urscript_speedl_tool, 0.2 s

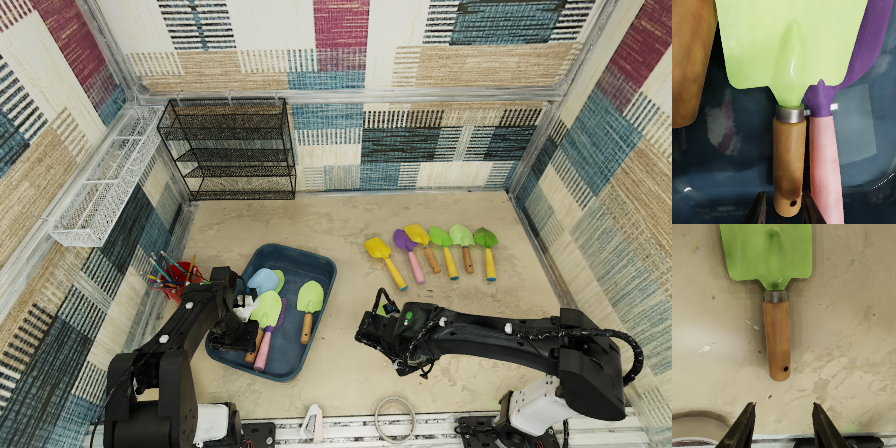R 172 799 270, 23 95 21, 89 -29 34, 42. L -227 833 303, 16 99 -5, 97 -17 -17, 26. Camera 876, -1 77 64, 100 1 0

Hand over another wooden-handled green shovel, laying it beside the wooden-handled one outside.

speedl(in_tool([0.000, -0.001, -0.004, 0.00, 0.00, 0.00]), a=5) # right
rq_move(140) # right
speedl(in_tool([-0.002, 0.001, 0.037, 0.01, 0.00, -0.01]), a=5) # left
rq_move(185) # left
